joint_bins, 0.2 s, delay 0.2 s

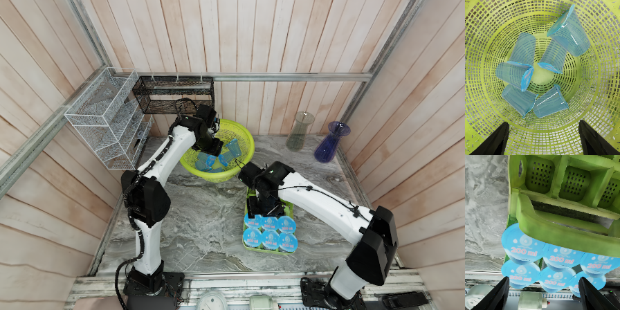R joints 49 102 90 -79 0 41, 213 -66 147, -2 -1 -100, 14 -99 1, 71. L joints -18 120 121 -67 0 0, 470 150 194, 39 -12 -91, -31 -95 -1, 72. Camera -51 28 799, 63 4 -77, 6 -100 0

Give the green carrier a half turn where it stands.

121 130 131 127 128 138 193 128 128 128 128 128 128 194
